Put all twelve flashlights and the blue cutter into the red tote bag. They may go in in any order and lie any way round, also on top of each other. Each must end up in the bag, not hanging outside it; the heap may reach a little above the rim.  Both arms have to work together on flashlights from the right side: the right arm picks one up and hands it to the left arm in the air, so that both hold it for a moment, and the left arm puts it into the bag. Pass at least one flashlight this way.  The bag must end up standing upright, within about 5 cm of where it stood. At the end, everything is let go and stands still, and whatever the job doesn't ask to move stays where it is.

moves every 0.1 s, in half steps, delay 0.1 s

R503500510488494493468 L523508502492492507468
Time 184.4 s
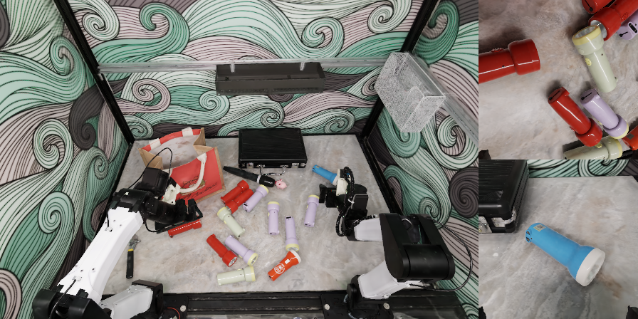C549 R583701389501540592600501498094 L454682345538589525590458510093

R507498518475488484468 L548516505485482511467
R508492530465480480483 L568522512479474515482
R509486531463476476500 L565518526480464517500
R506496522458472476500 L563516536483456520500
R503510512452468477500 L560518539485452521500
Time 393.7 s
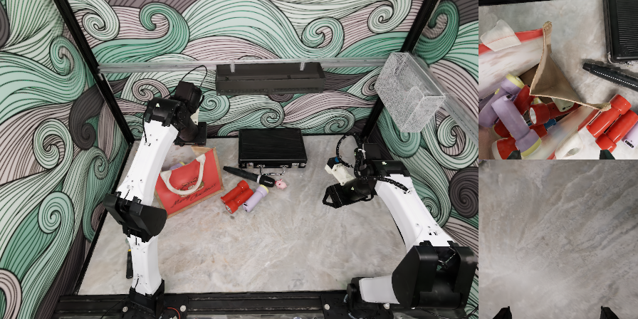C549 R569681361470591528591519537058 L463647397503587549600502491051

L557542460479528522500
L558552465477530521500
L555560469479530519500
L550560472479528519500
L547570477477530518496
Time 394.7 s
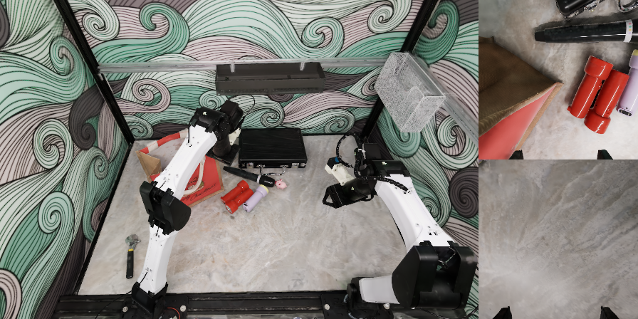C549 R569681361470591528591519537058 L483670394500596529587514453048

L529598481471532506500
L524594481472530504500
L518586479475528504500
L516568482479524502500
L511556481482520501500
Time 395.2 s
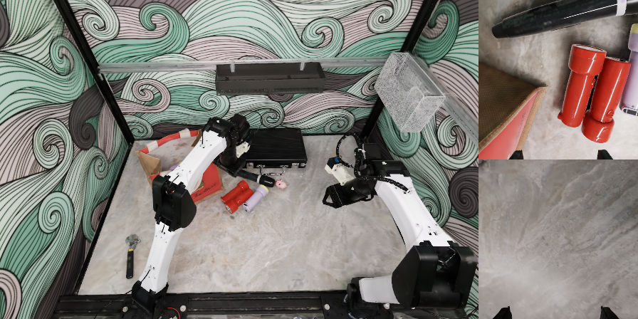C549 R569681361470591528591519537058 L486686393500599516578510438048

L508550479483516500500
L505546476483514500500
L505542476483512500500
L504534478486510499500
L501534478484508501500
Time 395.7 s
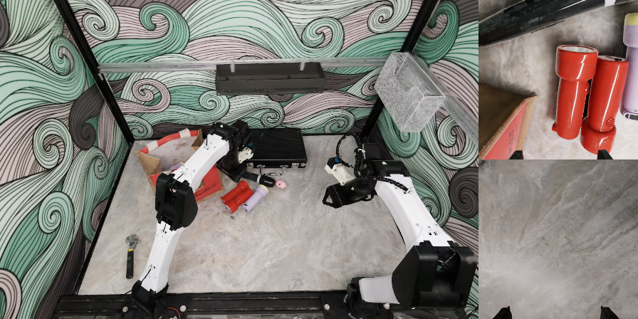C549 R569681361470591528591519537058 L488692393502599512572507431048

L498536476484508501500
L498534476484506501500
L498532476484506501500
L497522478486504502500
L495518479487502501500
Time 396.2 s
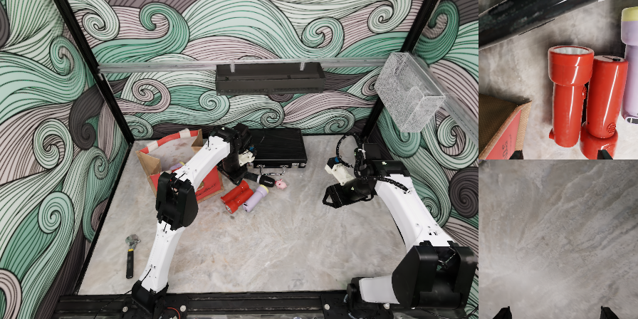C549 R569681361470591528591519537058 L489695393502600510569506428048

L495516479487500501500
L495514479489500502500
L495514476489500502500
L494514478488500503500
L496510482490500503500
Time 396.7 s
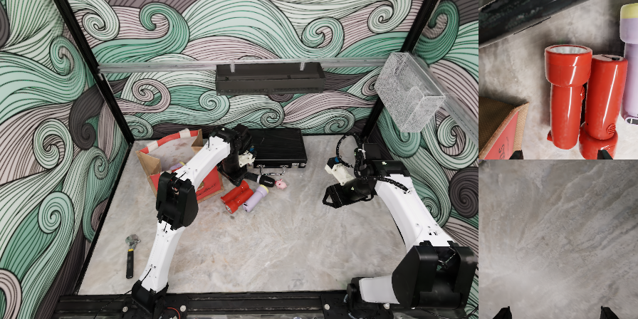C549 R569681361470591528591519537058 L488697391502600506569504427048

L498502489
L499498494
L500496497
hold
L502496501
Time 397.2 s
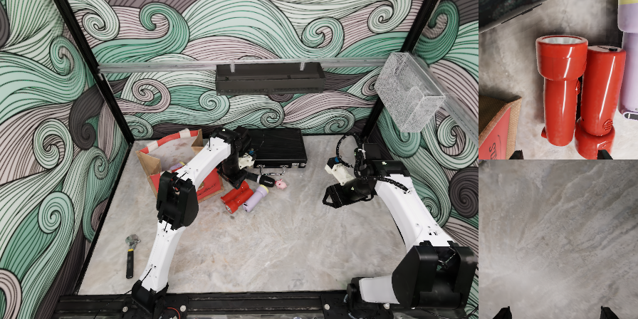C549 R569681361470591528591519537058 L488698390501600504569502427048

L503496502
L503496502
L503496502
hold
hold
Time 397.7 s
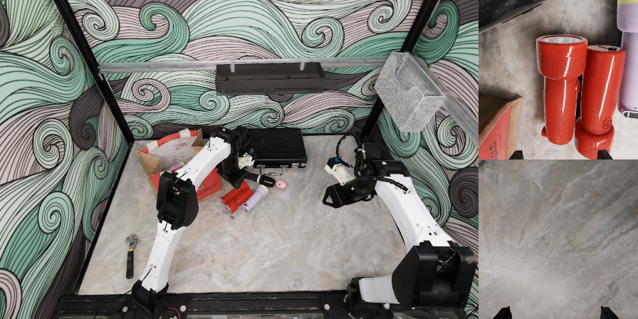C549 R569681361470591528591519537058 L488697390501600504569502427048

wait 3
L511520513500496500500
L519540524500492500500
L528558533500490500500
L530562534500488500500
L523540527501492498500
L519532519504494498500
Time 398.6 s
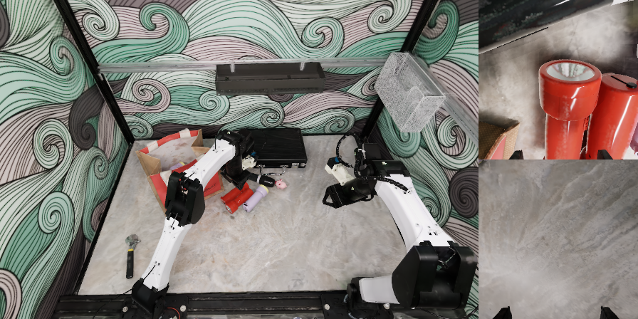C549 R569681361470591528591519537058 L491708395500600502572501431048

L512528511504496498500
L512532511504496498500
L508538506
L508536506
L506530502
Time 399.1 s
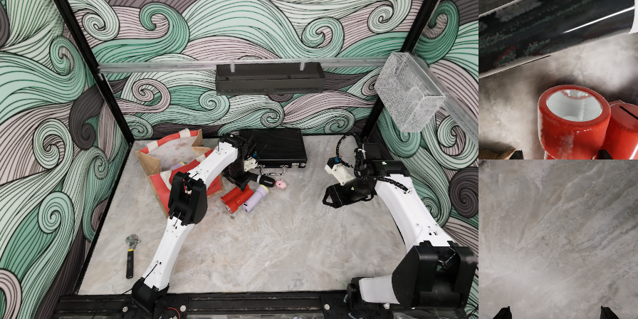C549 R569681361470591528591519537058 L493712397501600504573502432048

L505528504
L503528500
L503530500
L501532498
L503528500
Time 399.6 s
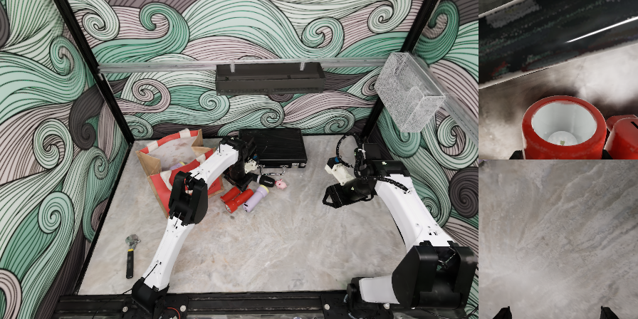C549 R569681361470591528591519537058 L493715397501600504573502432048

L501524498
L501520498
L501516498
L501514498
L500514497
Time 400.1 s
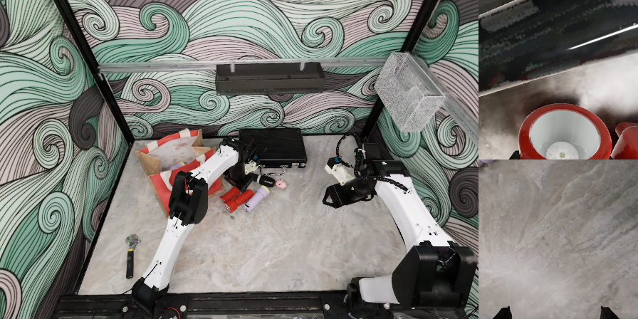C549 R569681361470591528591519537058 L493716397501600504573502432048

L500512497
L500510497
L500506497
hold
hold
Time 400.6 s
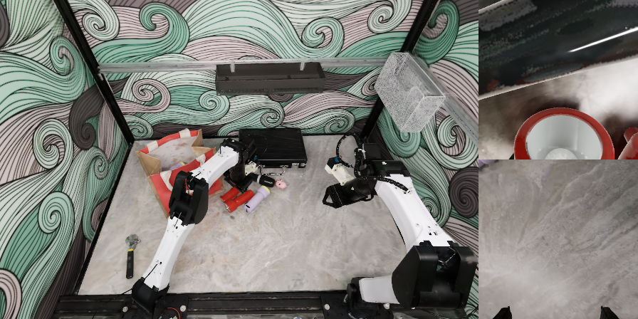C549 R569681361470591528591519537058 L493718397501600504573502432048

hold
hold
hold
hold
hold
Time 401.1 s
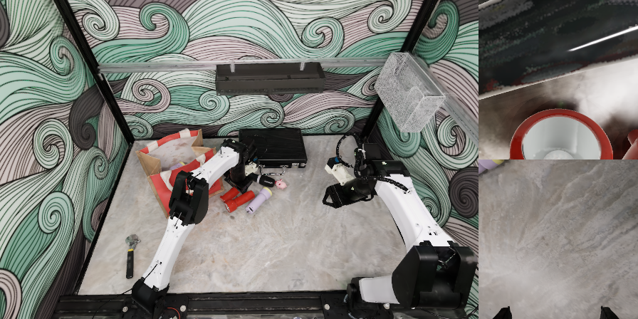C549 R569681361470591528591519537058 L493718397501600504573502432048

hold
hold
hold
hold
hold
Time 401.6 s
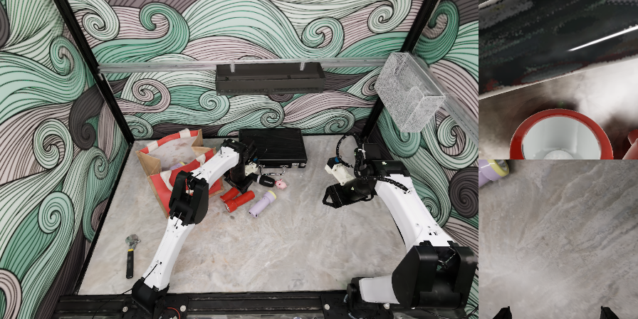C549 R569681361470591528591519537058 L493718397501600504573502432048

hold
L500500500500500500470
L500500500500500500470
L500500500500500500473
L500500500500500500473
